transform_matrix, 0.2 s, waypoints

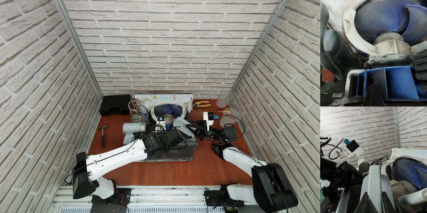R 285 -97 290, 26 95 17, 95 -23 -20, 16. L 265 50 244, 80 3 -60, 3 -100 -1, 0. Camera -95 53 861, 66 0 -75, 2 -100 2
right matrix: 0.154 0.953 0.260 0.285 -0.210 -0.225 0.951 -0.097 0.965 -0.201 0.166 0.290; gripper: 0.016
left matrix: 0.597 0.027 0.802 0.265 0.008 -1.000 0.027 0.050 0.802 -0.010 -0.597 0.244; gripper: 0.000

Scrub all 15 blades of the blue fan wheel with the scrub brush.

right matrix: 0.158 0.967 0.199 0.290 -0.190 -0.168 0.967 -0.075 0.969 -0.191 0.158 0.294; gripper: 0.000
left matrix: 0.611 0.009 0.791 0.263 -0.008 -1.000 0.017 0.045 0.791 -0.017 -0.611 0.236
